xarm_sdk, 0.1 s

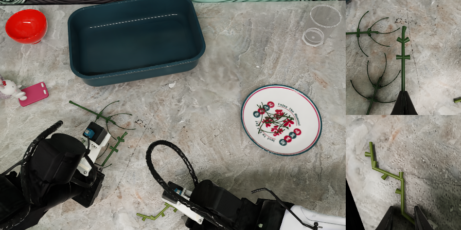R 123 -33 14, 23 51 -83, 91 -41 1, 30. L 199 165 73, 48 -28 -83, -50 -87 0, 4. Camera 6 -7 716, 45 2 -89, 1 -100 -1
right.set_servo_cartesian([123.2, -32.7, 14.3, 179.6, -34.0, 66.1])
right.set_gripper_position(273)
left.set_servo_cartesian([198.9, 165.4, 72.5, 179.8, -33.7, -29.8])
left.set_gripper_position(33)

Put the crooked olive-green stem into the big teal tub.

right.set_servo_cartesian([126.1, -22.1, 12.0, 179.9, -37.2, 65.9])
left.set_servo_cartesian([198.7, 165.2, 72.5, 179.8, -33.7, -29.8])
left.set_gripper_position(0)
